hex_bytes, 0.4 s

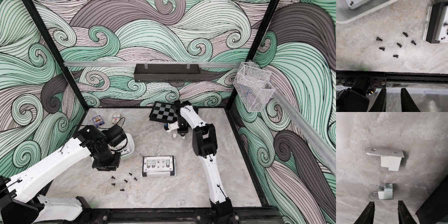R 104 806 583, 9 100 0, -2 0 100, 33. L -243 654 278, -1 100 0, 100 1 4, 21. Camera 854, 1 72 69, 100 -1 0

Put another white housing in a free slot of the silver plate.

7F87FB807800800800A09800800800800800800C78
